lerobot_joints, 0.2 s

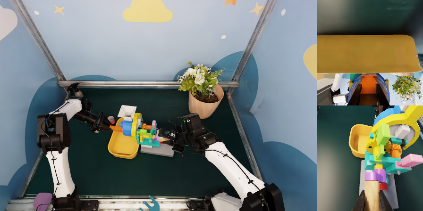R joints 23 68 50 -30 -34 -52, 256 -96 185, 29 72 -63, 95 -15 26, 21. L joints 4 128 98 -79 55 -67, 379 198 94, -13 -82 -55, 99 -16 1, 22. Camera -117 -63 898, 63 0 -77, 0 -100 0
{"right_j1.pos": 23.5, "right_j2.pos": 68.4, "right_j3.pos": 49.9, "right_j4.pos": -30.2, "right_j5.pos": -33.7, "right_j6.pos": -51.8, "right_grip.pos": 21, "left_j1.pos": 4.4, "left_j2.pos": 128.2, "left_j3.pos": 98.2, "left_j4.pos": -78.6, "left_j5.pos": 54.8, "left_j6.pos": -66.8, "left_grip.pos": 22}

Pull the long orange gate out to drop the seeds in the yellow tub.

{"right_j1.pos": 23.5, "right_j2.pos": 68.4, "right_j3.pos": 49.9, "right_j4.pos": -30.2, "right_j5.pos": -33.7, "right_j6.pos": -51.8, "right_grip.pos": 0, "left_j1.pos": 4.6, "left_j2.pos": 128.8, "left_j3.pos": 98.3, "left_j4.pos": -78.1, "left_j5.pos": 53.3, "left_j6.pos": -66.6, "left_grip.pos": 19}
